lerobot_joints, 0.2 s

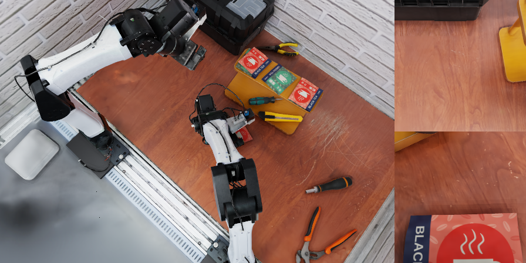R joints 54 127 89 -50 37 74, 329 -32 22, 49 -34 -80, -41 -90 13, 77. L joints -19 85 90 -60 -12 -16, 366 214 267, 59 1 -81, 1 -100 -1, 88. Camera 32 -116 957, 22 20 -96, 66 -75 0
{"right_j1.pos": 53.6, "right_j2.pos": 126.6, "right_j3.pos": 88.8, "right_j4.pos": -49.9, "right_j5.pos": 36.8, "right_j6.pos": 74.1, "right_grip.pos": 87, "left_j1.pos": -19.1, "left_j2.pos": 84.9, "left_j3.pos": 89.5, "left_j4.pos": -59.7, "left_j5.pos": -11.8, "left_j6.pos": -15.7, "left_grip.pos": 99}

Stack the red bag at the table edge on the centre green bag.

{"right_j1.pos": 53.6, "right_j2.pos": 123.9, "right_j3.pos": 90.5, "right_j4.pos": -48.7, "right_j5.pos": 38.8, "right_j6.pos": 74.4, "right_grip.pos": 81, "left_j1.pos": -19.1, "left_j2.pos": 84.9, "left_j3.pos": 89.5, "left_j4.pos": -59.7, "left_j5.pos": -11.8, "left_j6.pos": -15.7, "left_grip.pos": 100}
